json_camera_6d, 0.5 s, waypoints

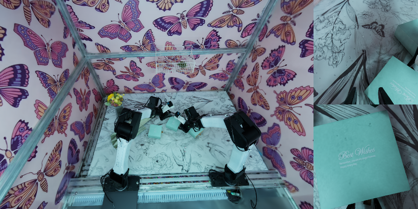R 181 168 966, -37 32 87, 66 -57 49, 25. L 104 75 991, 82 18 55, 25 74 -62, 30. Camera 872, -2 -65 -76
{"right": {"position": [0.181, 0.168, 0.966], "rotation": [-0.656, -0.754, 0.000, 0.657, -0.571, 0.492], "gripper": 0.025}, "left": {"position": [0.104, 0.075, 0.991], "rotation": [0.523, -0.643, -0.559, 0.250, 0.743, -0.621], "gripper": 0.030}}

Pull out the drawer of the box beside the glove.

{"right": {"position": [0.182, 0.165, 0.970], "rotation": [-0.646, -0.764, 0.005, 0.675, -0.568, 0.471], "gripper": 0.024}, "left": {"position": [0.098, 0.079, 0.993], "rotation": [0.530, -0.662, -0.531, 0.259, 0.722, -0.642], "gripper": 0.030}}
